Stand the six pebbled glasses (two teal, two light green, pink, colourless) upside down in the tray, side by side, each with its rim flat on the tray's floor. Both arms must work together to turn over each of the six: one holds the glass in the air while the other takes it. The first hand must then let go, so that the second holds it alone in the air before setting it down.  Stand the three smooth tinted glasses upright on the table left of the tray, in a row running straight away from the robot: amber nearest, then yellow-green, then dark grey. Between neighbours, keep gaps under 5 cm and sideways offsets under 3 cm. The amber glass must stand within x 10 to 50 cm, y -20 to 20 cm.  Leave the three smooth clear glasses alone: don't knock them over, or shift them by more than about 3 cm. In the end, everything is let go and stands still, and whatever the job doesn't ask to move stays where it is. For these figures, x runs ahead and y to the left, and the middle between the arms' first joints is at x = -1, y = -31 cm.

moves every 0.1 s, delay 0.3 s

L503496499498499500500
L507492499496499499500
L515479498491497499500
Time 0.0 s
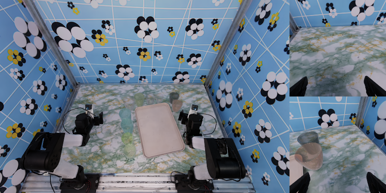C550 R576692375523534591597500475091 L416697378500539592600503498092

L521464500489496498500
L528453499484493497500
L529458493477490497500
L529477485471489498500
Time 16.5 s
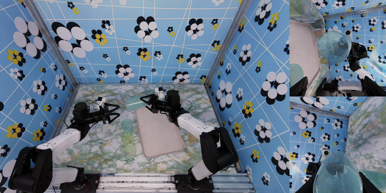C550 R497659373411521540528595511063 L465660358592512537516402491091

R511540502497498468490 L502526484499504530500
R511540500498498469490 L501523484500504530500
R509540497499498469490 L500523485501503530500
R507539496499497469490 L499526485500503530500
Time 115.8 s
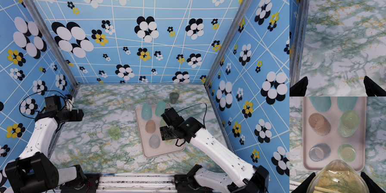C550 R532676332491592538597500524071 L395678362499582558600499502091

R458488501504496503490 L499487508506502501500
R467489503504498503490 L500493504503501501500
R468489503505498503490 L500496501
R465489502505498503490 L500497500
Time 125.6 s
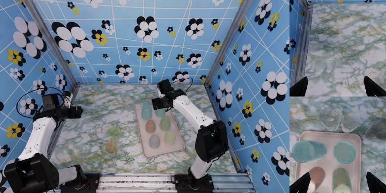C550 R528677382489587547597498526091 L394673366499576564600501500091

R522492532505503502500
R527491538506503502500
R523492531505503502500
R524495529505503502500
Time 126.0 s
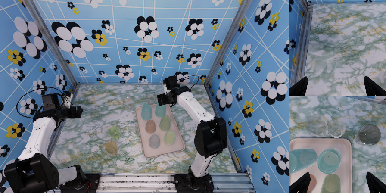C550 R536677390491587549598498521091 L394673366499576564600501500091

R524495531505503502500
R528494536506504502500
R531503537506506502500
R528510533506506501500
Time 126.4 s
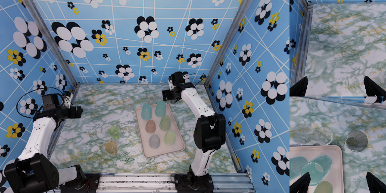C550 R545677397493586551599499516091 L394673366499576564600501500091

R519512527506505501500
R510513522506503502500
R506512517507503502500
R505514513506504502500
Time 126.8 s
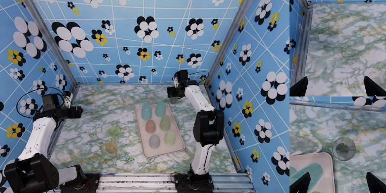C550 R554681405496585552600499509091 L394673366499576564600501500091

R505516511504504501500
R505512511505504501500
R505509511505504501500
R505509509504504501500
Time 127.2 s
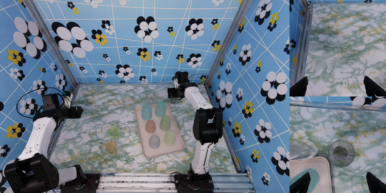C550 R555686408496584554600499508091 L394673366499576564600501500091

R505508509504504501500
R505509509504504501500
R505512507503504501500
R505509507503504501500
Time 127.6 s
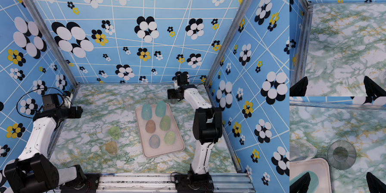C550 R555688409496584555600500507091 L394673366499576564600501500092

R504506507503503501500
R504502508503503501500
R504502507503503500500
R504502506502503500500
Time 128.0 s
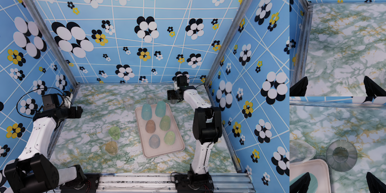C550 R555691409497583555600500506091 L394673366499576564600501500092

R504502506502503500500
R504502505
R503501504
R503500502
